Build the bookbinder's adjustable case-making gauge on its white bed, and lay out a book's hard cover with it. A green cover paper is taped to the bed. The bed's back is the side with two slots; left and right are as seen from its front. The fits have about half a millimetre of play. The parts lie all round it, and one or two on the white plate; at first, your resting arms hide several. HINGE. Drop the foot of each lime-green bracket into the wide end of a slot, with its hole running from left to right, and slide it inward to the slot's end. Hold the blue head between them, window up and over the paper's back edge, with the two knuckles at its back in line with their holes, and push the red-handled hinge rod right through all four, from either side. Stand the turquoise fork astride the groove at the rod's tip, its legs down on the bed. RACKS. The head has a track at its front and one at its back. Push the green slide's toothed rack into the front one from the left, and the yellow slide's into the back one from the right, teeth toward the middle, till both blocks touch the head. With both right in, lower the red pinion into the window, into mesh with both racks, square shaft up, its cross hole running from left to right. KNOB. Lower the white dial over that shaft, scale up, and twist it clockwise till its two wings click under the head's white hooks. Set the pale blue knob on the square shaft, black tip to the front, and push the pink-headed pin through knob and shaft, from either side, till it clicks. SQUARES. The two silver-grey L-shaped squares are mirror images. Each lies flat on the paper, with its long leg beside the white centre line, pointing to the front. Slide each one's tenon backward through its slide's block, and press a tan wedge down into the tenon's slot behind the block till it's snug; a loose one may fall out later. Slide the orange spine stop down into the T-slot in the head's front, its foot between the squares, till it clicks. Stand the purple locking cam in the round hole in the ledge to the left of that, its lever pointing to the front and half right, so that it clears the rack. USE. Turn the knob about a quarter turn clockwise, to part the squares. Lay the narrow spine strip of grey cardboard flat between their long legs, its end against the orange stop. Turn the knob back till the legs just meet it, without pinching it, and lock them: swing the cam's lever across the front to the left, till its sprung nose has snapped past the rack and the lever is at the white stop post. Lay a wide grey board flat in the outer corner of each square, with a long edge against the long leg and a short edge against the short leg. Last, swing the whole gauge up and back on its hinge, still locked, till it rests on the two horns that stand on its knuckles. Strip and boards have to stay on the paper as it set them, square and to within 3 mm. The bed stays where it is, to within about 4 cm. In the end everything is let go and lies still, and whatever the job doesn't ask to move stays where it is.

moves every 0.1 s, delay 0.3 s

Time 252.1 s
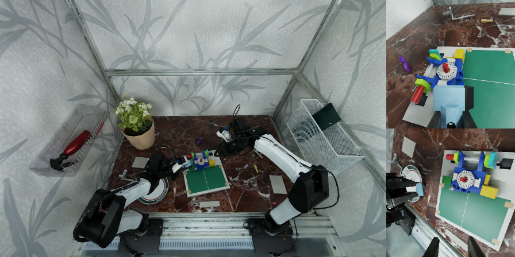C549 R525675359435576505572559538031 L492695355578541547544518412021

R464508499499495507500 L502486506503501497490
R479501499500497505500 L502486507503501497490
R486498499500498504500 L502486507503501497490
R489497498500498504500 L502486507503501497490
R490498498499498503500 L502486506503501497490
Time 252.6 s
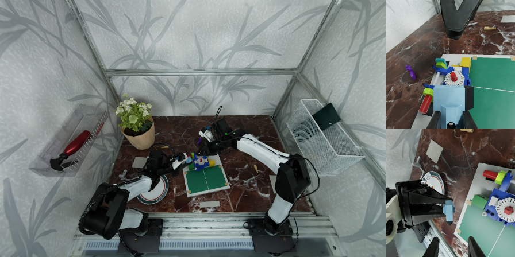C549 R508678360427569501562566543031 L493692357579538548544519412021

R490499497499497503500 L502489505503501497490
R490499497499497503500 L501493503
R491498498500497503500 L501496501
R494497499 L501498501
R496496500
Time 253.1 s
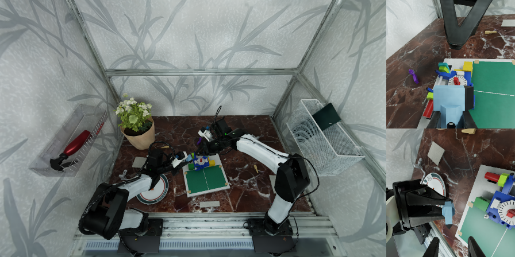C549 R507678361427568501561566543031 L493689358580535548544520412021

R498496501
R499497501
R500498501
hold
hold
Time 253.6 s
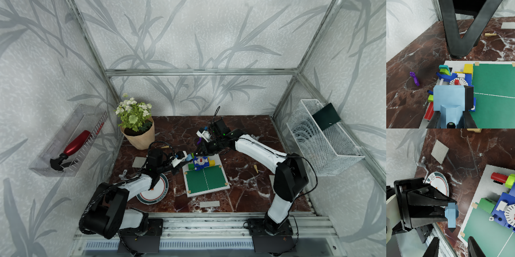C549 R505678360425566499559568544031 L493689359581533548543521412021

hold
R495502502501501500500
R490504504502502501500
R485509504
R483515504
R486519503
R489521502500502498500
